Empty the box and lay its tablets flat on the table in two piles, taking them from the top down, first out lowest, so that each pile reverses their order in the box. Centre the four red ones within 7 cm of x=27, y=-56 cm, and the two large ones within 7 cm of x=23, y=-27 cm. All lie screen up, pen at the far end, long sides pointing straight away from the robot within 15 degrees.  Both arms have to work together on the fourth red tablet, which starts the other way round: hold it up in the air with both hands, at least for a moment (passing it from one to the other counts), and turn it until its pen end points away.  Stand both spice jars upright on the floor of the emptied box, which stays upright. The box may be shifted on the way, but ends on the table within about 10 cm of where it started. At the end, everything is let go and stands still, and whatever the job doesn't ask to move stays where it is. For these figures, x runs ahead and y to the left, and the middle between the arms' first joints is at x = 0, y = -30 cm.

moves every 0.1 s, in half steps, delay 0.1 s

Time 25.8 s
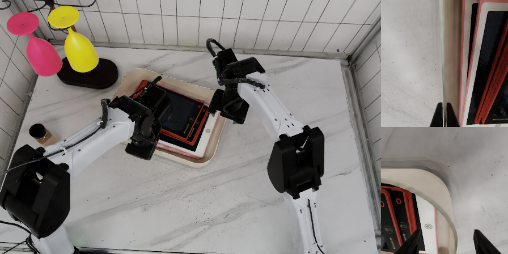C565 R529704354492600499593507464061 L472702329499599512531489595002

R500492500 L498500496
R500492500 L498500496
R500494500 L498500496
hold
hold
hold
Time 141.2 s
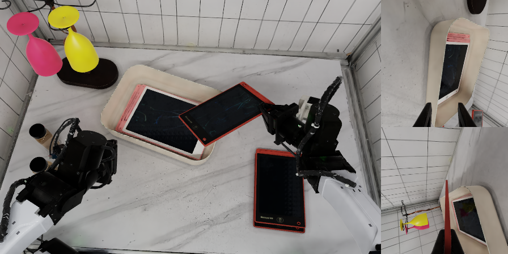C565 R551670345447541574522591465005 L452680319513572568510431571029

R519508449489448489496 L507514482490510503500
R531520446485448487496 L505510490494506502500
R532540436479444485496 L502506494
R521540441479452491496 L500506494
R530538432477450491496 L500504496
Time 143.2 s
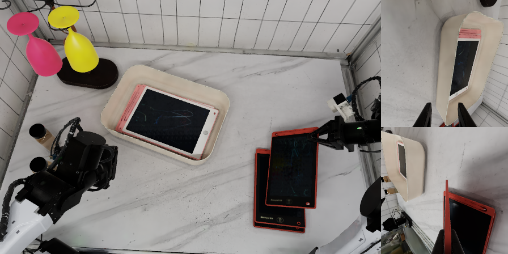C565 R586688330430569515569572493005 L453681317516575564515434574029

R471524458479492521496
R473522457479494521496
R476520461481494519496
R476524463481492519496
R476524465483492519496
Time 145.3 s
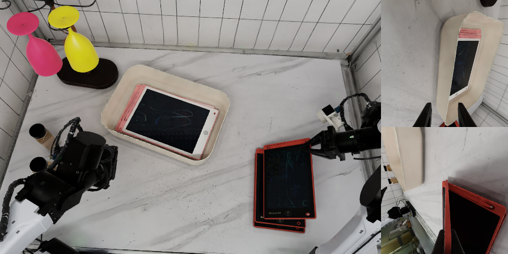C565 R583694324423563506563577491005 L453681317516575564515434574029

R500494500
R500494502
R500494502
R500496502
R500496502
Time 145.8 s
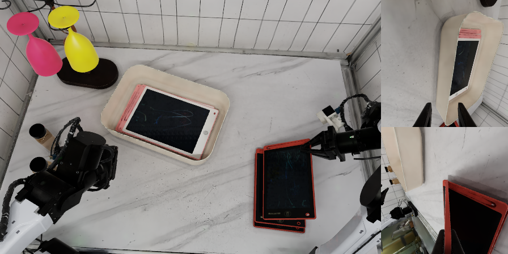C565 R582694324423563505562577489005 L453681317516575564515434574029

R500496502
R500496502
R500496502
R500496502
R504514502502500498540 L500498500500500500470
R510532501502500496540 L500498500500500500470
R516550501502500494527 L500498500500500500490
R522564501502498492500
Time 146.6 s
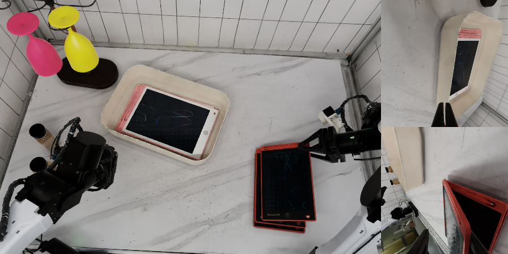C565 R583695324422563506562578488045 L453681317516575564515434574000

R528574502501498490500
R532582502501496488500
R548570497501494488500
R564554494501494488500
R570520492503494484500 L507504510486504505500
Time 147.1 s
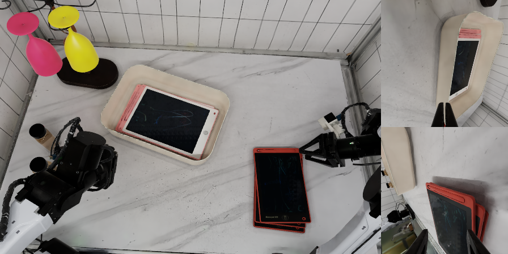C565 R589703323423563508562577485045 L453681317516575564515434574000

R568490490501494478500 L513508517473506510500
R535460490498494472500 L517512519465510512500
R510440491496498468500 L513520511461510512500
R492430496496500464500 L504522496465510512500
R466448506496502464500 L504520494465510512500
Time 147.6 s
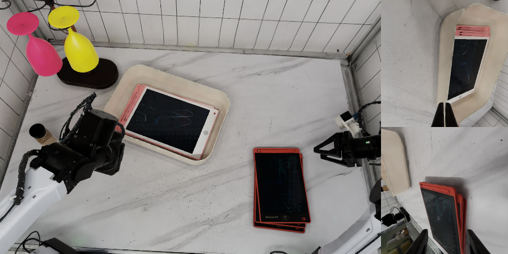C565 R595695323431572511570570484045 L457681323513586550521448583000

R445482513492504466500 L504522492463510512500
R431510520492506466500 L504522494461510512500
R459522520494508472500 L499520488471508510500
R468518532500510468500 L497520484471508510500
R466514540504512466500 L497520484467508512500
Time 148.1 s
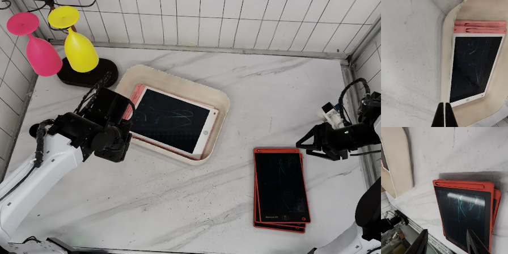C565 R580690324440579506577560480045 L459683326509593536527463589000

R448514543504512462500 L502520492463508512500
R462510538506510470500 L497520488471506510500
R466510542508512467500 L495522484467506510500
R465512544508516465500 L497520488465506512500
R449510549508514463500 L502522500461506512500
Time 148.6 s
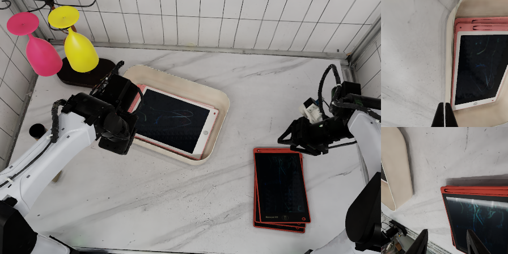C565 R568691327451587505584549475045 L461684331505597522531477592000

R461506544510510469500 L497522490467506510500
R467504548512514469500 L498530492465504512500
R465500554514516467500 L502534504463504512500
R447496561514516463500 L510542525461502514500
R459494558516512471500 L502538506465502512500
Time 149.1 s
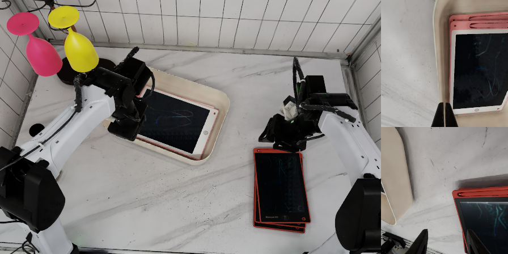C565 R551691330464593504589535472045 L466689341500600507534493594000

R462500562514514471500 L491548484467502512500
R459512560510518467500 L486554471469500510500
R444512563510518463500 L489566481469500510500
R453510549510512471500 L491558482472500508500
R459510546510514471500 L489560479474500508500
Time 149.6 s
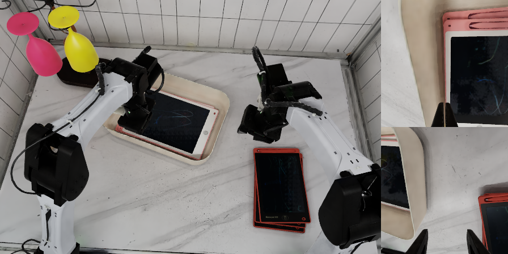C565 R538690335475597505592526470045 L467699343495600496535505594000

R459510548508516469500 L488560473478500507500
R443508559508516465500 L489568475478500507500
R453510547508510471500 L489562475480500505500
R470530536505510476500 L489546475482500505500
R488544529501510480500 L489526475486500503500
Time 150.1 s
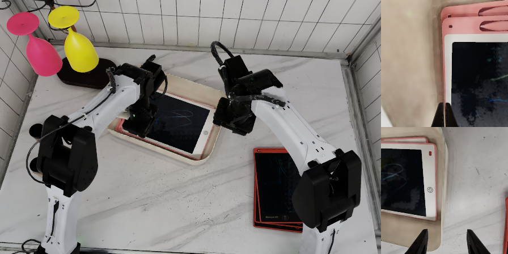C565 R527691339486599504592514465045 L467707342493599491535511593000

R486550539501510482500 L489514477486500503500
R486542539505506484500 L489514475486500503500
R488538533507502488500 L486514473486500505500
R492532529507500490500 L488514473486500505500
R496534530508500492500 L491510477488500505500
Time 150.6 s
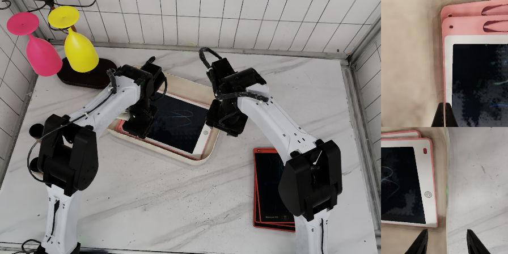C565 R524697340489599499592509461045 L466708341493599489535512593000

R496536530508500494500 L493506482490500503500
R496536530508500494500 L495502490
R494534532508500496500 L498500494
R494536532508500496500
R492536535508500496500
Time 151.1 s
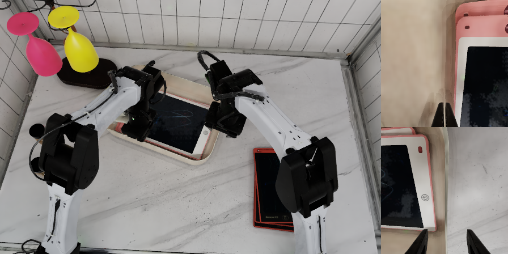C565 R524701340491599496592507461045 L465709339492599485534517592000

R494526534512500497500
R494520536514500497500
R496516534514500495500
R498516534514500495500
R498516532514500495500
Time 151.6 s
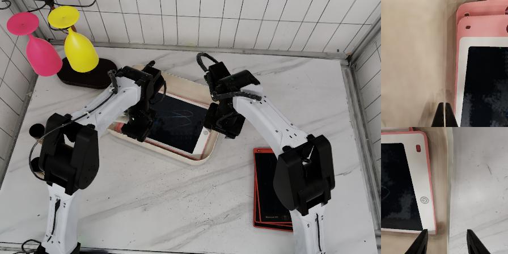C565 R524702340490599495592507461045 L465709339492598485534517592000

R498516532514500495500
R498516528512500495500
R499514522508500496500
R501508514506500496500
R500500508
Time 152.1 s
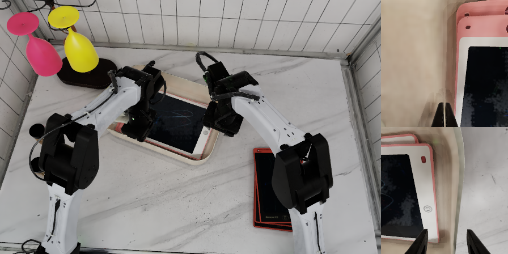C565 R524705343491600499592508461045 L465709339492598485534517592000

R498494504
R498494502
R498494500
R498494500
R500496498
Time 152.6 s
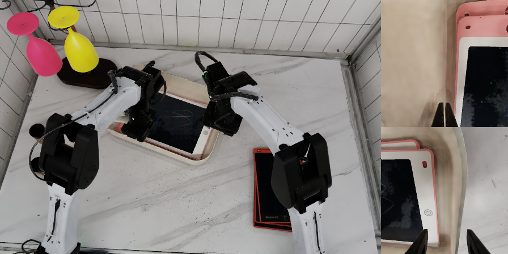C565 R523704344492600501592508461045 L465709339492598485534517592000

R500496498
R500498496
R500498496
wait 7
R500498498498500500460 L498502496
R500498498498500500460 L495504490498500502500
R500498500500500500477 L495514490
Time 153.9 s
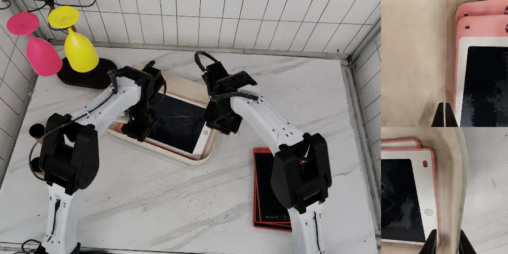C565 R524704343494600499592506461002 L465709339492599485534517592000

R496498504 L496524492
R494498504 L496530494
R496498504 L498534498
R496496504 L498538498
R496494504 L498540500
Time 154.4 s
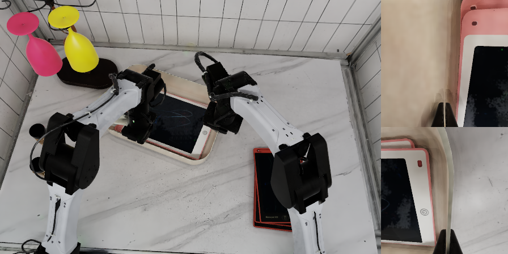C565 R524704343494600499592506461003 L465714338491598484534518592000

R496494504 L498540500
R496494504 L498538500
R496494504 L498530500
R496494504 L498530498
R496494504 L500528508502500500500
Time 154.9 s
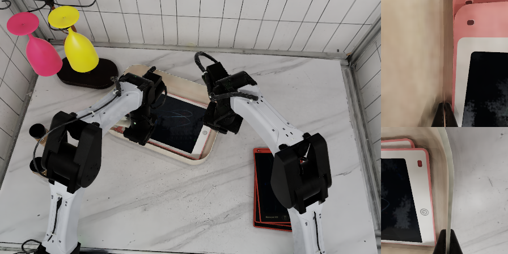C565 R524704343494600499592506461003 L465716339492599485534517592000

R496494504 L505528520508500498500
R496494504 L510528531512500495500
R496494504 L515528543516500495500
R496494504 L519528553522500493500
R496494504 L522526561523500491500
R496494504 L521526559523500491500
R496494504 L524526563525500490500
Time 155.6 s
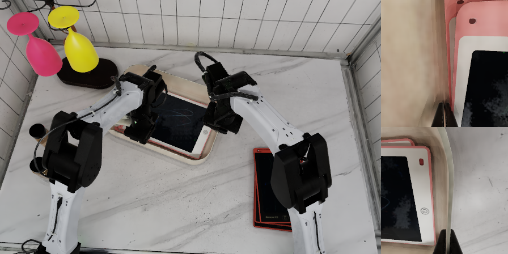C565 R524704343494600499592506461003 L466716341493599488535514593000

R496494504 L521526559524500493500
R496496504 L519526555520500493500
R496496502 L512508541520500493500
R496498500 L510490529522500493500
R496498500 L505474518522500493500
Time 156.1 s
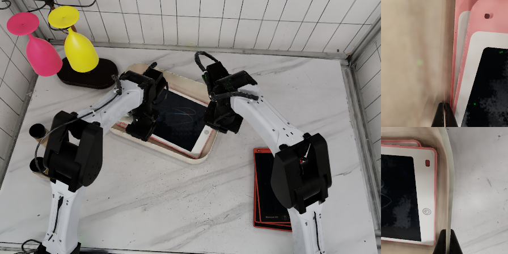C565 R524704344494600500591506460003 L467716344494599491535510593000

R496498498 L501456510522500493500
R496498498 L497454522529504490500
L492454533537508486500
R501492510500496502499 L496464542531506488500
R503484518500494502499 L505472552524502493500
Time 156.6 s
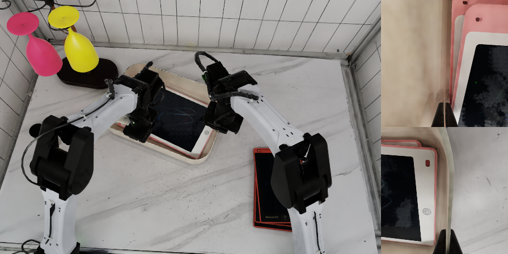C565 R524703343494600499592505461003 L466712345500600503537497593000

R510486535500492502499 L515480555518498495500
R515496549502494504499 L517486549512498497500
R513502543504496504499 L510500529506498502500
R518506541 L505506518
R516504535 L503504512
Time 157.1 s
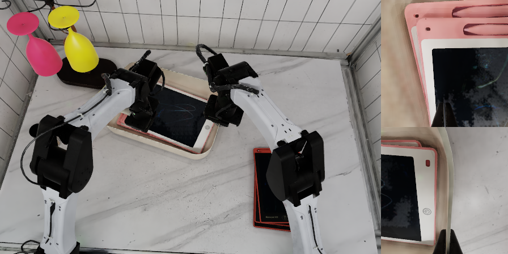C565 R526702348495600498593504464003 L469710352503600509536491593000

R510504537 L501498516502496502500
R508504536504498506499 L501498516
R506504528 L499498510
R505506524 L501500512
R505508522 L503500514500494504500
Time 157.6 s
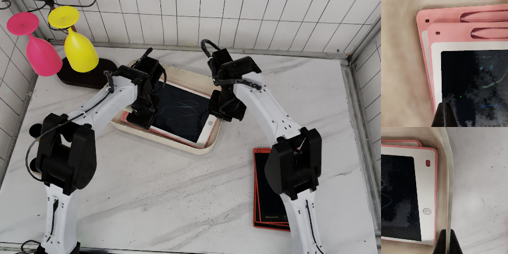C565 R528702352495600498594504465003 L470710355503600509536490593000

R505510524 L505502516500494502500
R505512524 L503502514500494502500
R503510522 L500502506
R503508516
R503508512
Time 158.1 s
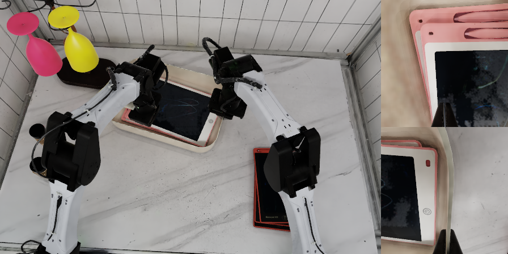C565 R528703354494600499594505467003 L471710357503600509535491593000

R503508512
R503508512
R501508510
R499506510
R498504506
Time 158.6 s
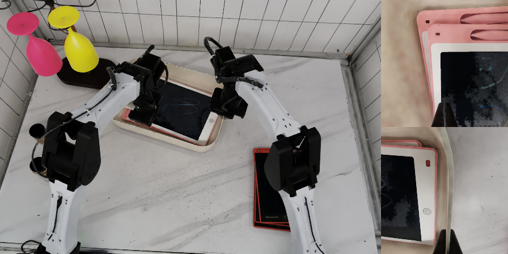C565 R529704355493600499594506466003 L471710357502600509533491594000

R496502504
R496500500
R496500500
hold
L502500500502500500540
L502500500502500500540
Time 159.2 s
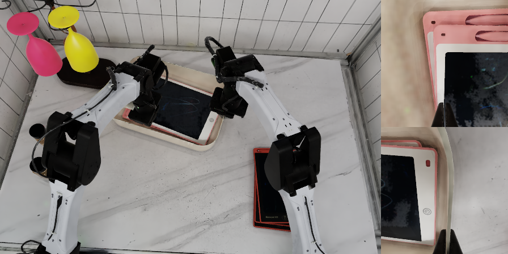C565 R529704355493600499594506466003 L471710357501600509533491594015

L502500500500500500529
L502500500500500500506
hold
hold
hold
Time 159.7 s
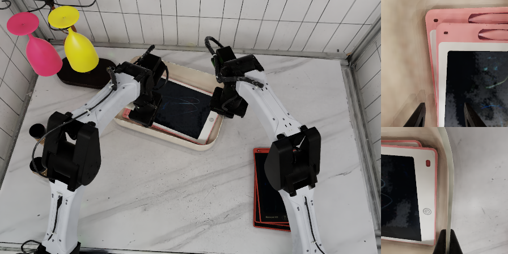C565 R529704356493600500594507465003 L471710357501600509533491594044

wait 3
L498506500
L498514502
L496520502
L494528500
L492532498
L490532501
L492528502
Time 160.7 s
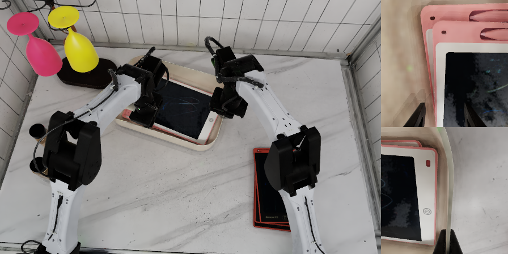C565 R529704356493600499594507465003 L471713358501600510533490594044

L492522500
L494518502506506500500
L494518502512510497500
L501516514516510497500
L506512528516510497500
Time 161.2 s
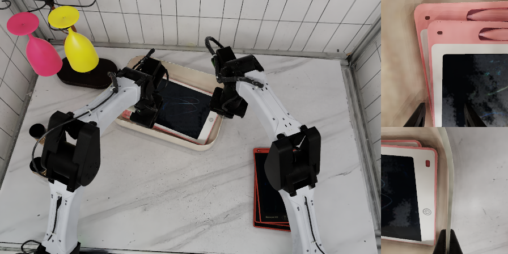C565 R529704356492600499594507465003 L471714359503599516535484592044

R500496496498496500499 L510512535514508497500
R500496494496494500499 L510512535512508497500
R498496492496492500499 L510512535512508497500
R498496492496492500499 L510512531510506497500
R497498488496492500499 L510512533512506497500
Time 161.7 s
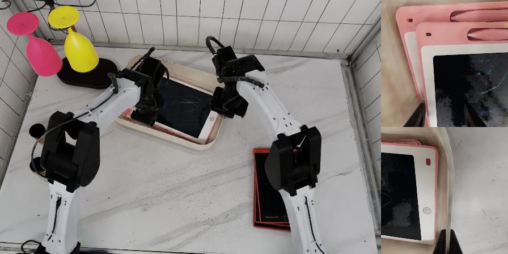C565 R529704356492600500593507465003 L472714362504598519537481591044

R495498486494490500499 L510510535512506497500
R495498482494488500499 L512510539514506497500
R493498480492486500499 L513510543516506495500
R493498478492486500499 L513510543516506495500
R491498477492484498499 L512510539516506495500
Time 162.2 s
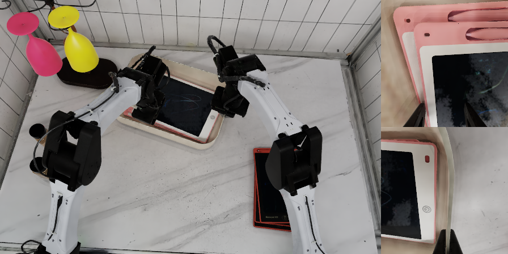C565 R530704357492600500593508464003 L473714363505598519538480591044

R491498477492484498499 L512510539516504495500
R491498477492484498499 L512510539514504495500
R491498477492484498499 L510510539514504495500
R491498477492484498499 L512510539516504495500
R491498480494486500499 L510510537516504495500
R491498480492486500499 L512510537516504495500
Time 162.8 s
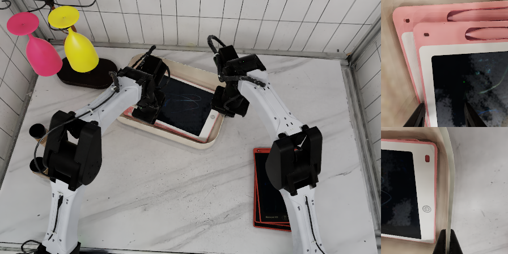C565 R530704357492600500593508465003 L473714363505598519538481591044

R491498479492486500499 L510510537516504495500
R491498479492488500499 L510512537516504495500
R493500476492490500499 L510512537516504495500
R493500476492490500499 L512512537516504495500
R492500474492488500499 L517502553520506495525
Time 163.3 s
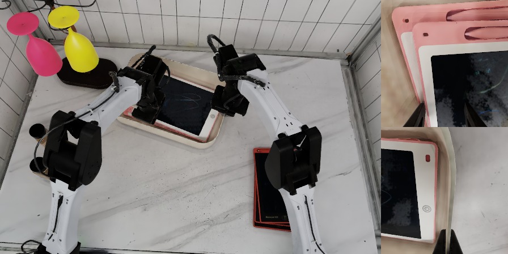C565 R530704357492600500594508466003 L473713363505598520538480590050

R490500473490486501499 L524496567522506493525
R490500471490486501499 L524492571522506495513
R492500472490490501499 L522492571524506493500
R492500470490488501498 L524488573526506492500
R492502468488488501498 L525484579529506490500
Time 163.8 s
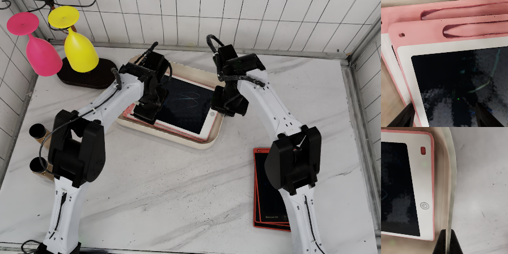C565 R529704357492600500595508468003 L474713366504598518539482590070

R492502468488488501498 L527480583531506490500
R492502468488488501498 L529478586535506488500
R492502466488488501498 L529474592537506488500
R492502466488486501498 L532472596539506486500
R492502466488486501498 L532470598541506486500
